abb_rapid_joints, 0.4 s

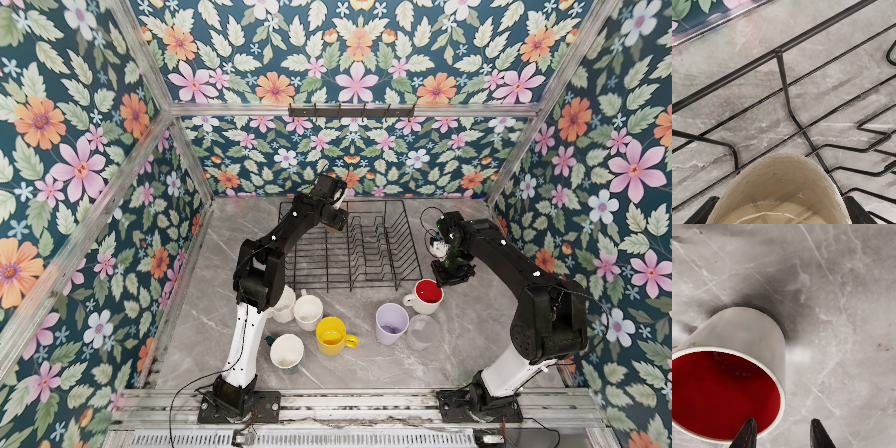R joints 10 96 76 -69 0 -2, 297 -257 114, 0 0 -100, 21 -98 0, 30. L joints -22 132 118 -39 4 4, 542 61 122, 52 -29 -81, -49 -87 0, 68. Camera -122 65 899, 63 -1 -77, 0 -100 0
T_ROB_R: MoveAbsJ [9.7,95.8,76.1,-69.5,0.0,-2.0], vmax, fine, tool0;
T_ROB_R: g_MoveTo 29.8;
T_ROB_L: MoveAbsJ [-22.3,132.3,118.4,-39.4,4.2,4.3], vmax, fine, tool0;
T_ROB_L: g_MoveTo 68.3;

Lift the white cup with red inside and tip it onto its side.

T_ROB_R: MoveAbsJ [9.9,97.9,67.9,-59.6,-0.1,-2.7], vmax, fine, tool0;
T_ROB_R: g_MoveTo 30.1;
T_ROB_L: MoveAbsJ [-22.5,134.0,112.5,-29.0,3.5,4.0], vmax, fine, tool0;
T_ROB_L: g_MoveTo 27.4;
